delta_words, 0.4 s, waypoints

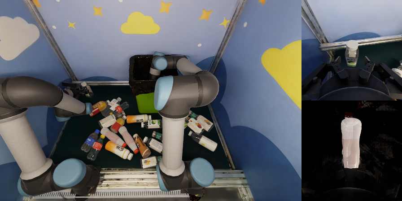R -4 728 663, -22 87 -45, 61 -24 -76, 49. L -546 764 737, 15 58 80, 98 0 -18, 80. Camera 880, 0 77 64, 100 -1 0

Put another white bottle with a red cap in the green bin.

R up 9 away 1 tipaway 0 open 22 L right 0 tipaway 0 open 1
